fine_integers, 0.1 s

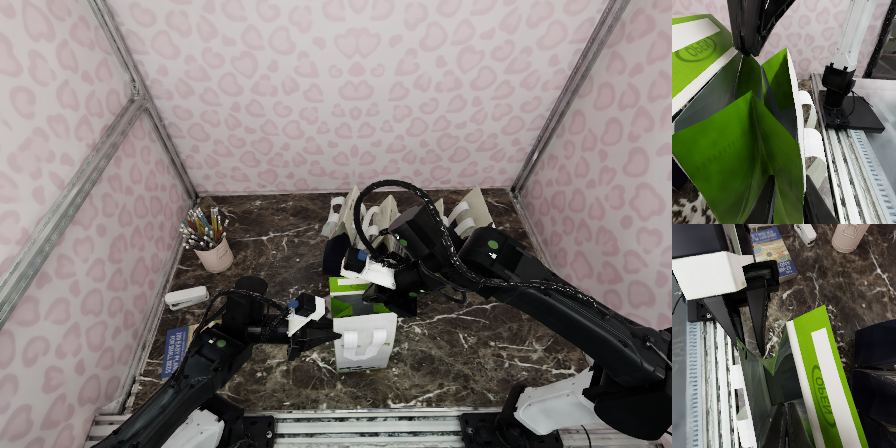R 184 2 297, 10 62 -78, 99 -16 1, 0. L 151 69 219, 5 -97 -25, -100 -6 4, 21. Camera -115 56 879, 63 1 -77, -1 -100 -2
18361,216,29702,-19845,-16986,-7118,0,15116,6926,21905,14592,-13273,10828,2110

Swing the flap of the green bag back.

18069,794,27624,-19414,-17366,-6813,0,15310,6916,21430,14688,-13391,10959,2210
